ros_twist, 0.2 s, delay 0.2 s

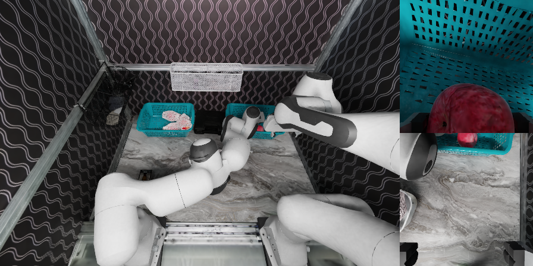R 329 -310 319, -2 -1 -100, -2 -100 1, 78. L 635 -265 54, 49 -18 -85, 3 -98 22, 71. Camera -124 61 886, 63 0 -78, 0 -100 0

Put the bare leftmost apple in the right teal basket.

right_twist: {linear: {x: 0.000, y: 0.000, z: 0.000}, angular: {x: 0.00, y: 0.00, z: 0.00}}
right_gripper: {position: 0.078}
left_twist: {linear: {x: 0.000, y: 0.000, z: 0.000}, angular: {x: 0.02, y: 0.04, z: 0.00}}
left_gripper: {position: 0.078}
